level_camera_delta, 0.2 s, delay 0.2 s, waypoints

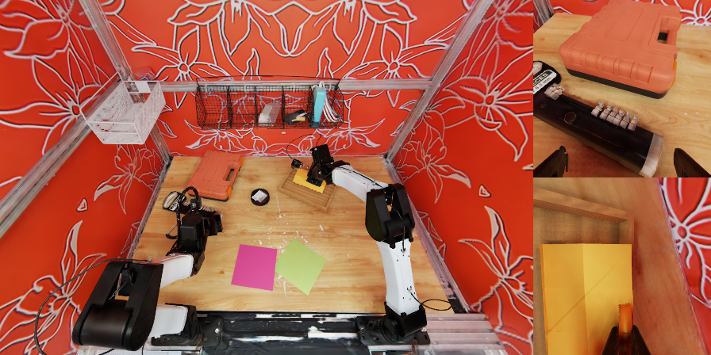R 202 723 633, -5 78 63, 41 -56 72, 8. L -240 713 413, -10 47 88, 99 -2 12, 87. Camera 790, -1 76 65, 100 1 0

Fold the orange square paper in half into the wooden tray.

R502520500493500504492 L500500500
